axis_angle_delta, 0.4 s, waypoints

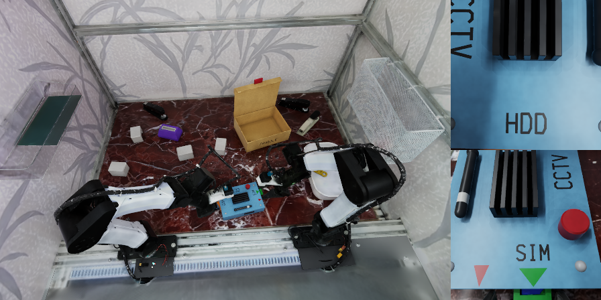R 171 -124 30, -15 75 -64, 98 18 -2, 38. L 131 62 29, 10 -48 -87, -98 -19 -1, 22. Camera -199 32 872, 57 -2 -82, -6 -100 -2

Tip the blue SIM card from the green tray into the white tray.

right position: 0.4 -0.1 -0.1; rotation: -0.49 -0.87 0.00 1.2; gripper: 3.8
left position: 0.0 0.0 0.0; gripper: 0.0
